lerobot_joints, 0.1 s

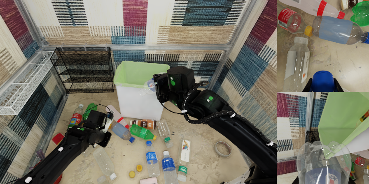R joints 44 89 105 -36 25 92, 378 -44 417, 89 29 -35, -30 -21 -93, 51. L joints -20 73 53 -42 -1 10, 292 205 132, 44 -13 -89, -46 -88 -10, 29. Camera -64 62 804, 70 -5 -71, -5 -100 1
{"right_j1.pos": 44.4, "right_j2.pos": 89.4, "right_j3.pos": 104.5, "right_j4.pos": -36.1, "right_j5.pos": 24.5, "right_j6.pos": 92.1, "right_grip.pos": 54, "left_j1.pos": -19.6, "left_j2.pos": 72.6, "left_j3.pos": 53.1, "left_j4.pos": -42.0, "left_j5.pos": -1.2, "left_j6.pos": 9.6, "left_grip.pos": 31}

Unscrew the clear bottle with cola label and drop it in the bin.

{"right_j1.pos": 39.5, "right_j2.pos": 97.6, "right_j3.pos": 112.6, "right_j4.pos": -30.4, "right_j5.pos": 27.6, "right_j6.pos": 91.2, "right_grip.pos": 10, "left_j1.pos": -17.3, "left_j2.pos": 77.1, "left_j3.pos": 54.1, "left_j4.pos": -47.8, "left_j5.pos": 3.1, "left_j6.pos": 15.0, "left_grip.pos": 0}
